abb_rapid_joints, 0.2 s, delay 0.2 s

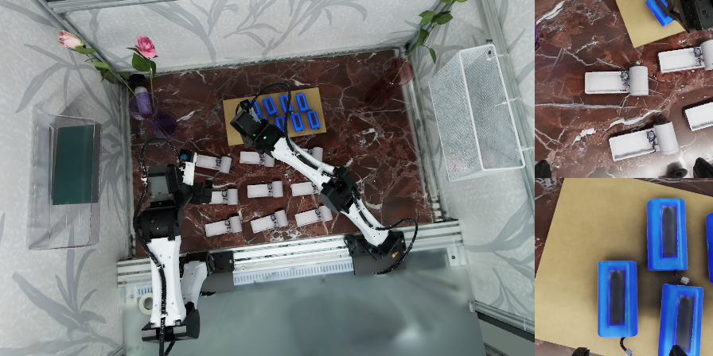R joints 45 146 133 -51 15 25, 456 84 71, 48 12 -87, 27 -96 2, 52. L joints 0 64 67 -62 10 14, 268 270 236, 50 -18 -85, -30 -95 3, 92. Camera 108 72 1103, 16 -2 -99, -11 -99 0
T_ROB_R: MoveAbsJ [44.6,146.2,133.5,-50.6,15.0,25.5], vmax, fine, tool0;
T_ROB_R: g_MoveTo 51.9;
T_ROB_L: MoveAbsJ [-0.4,63.6,66.7,-62.3,10.2,13.5], vmax, fine, tool0;
T_ROB_L: g_MoveTo 91.9;

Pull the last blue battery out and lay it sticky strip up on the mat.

T_ROB_R: MoveAbsJ [41.9,125.1,109.7,-46.2,13.2,22.7], vmax, fine, tool0;
T_ROB_R: g_MoveTo 58.8;
T_ROB_L: MoveAbsJ [-4.0,63.9,64.0,-60.4,6.3,8.8], vmax, fine, tool0;
T_ROB_L: g_MoveTo 92.7;
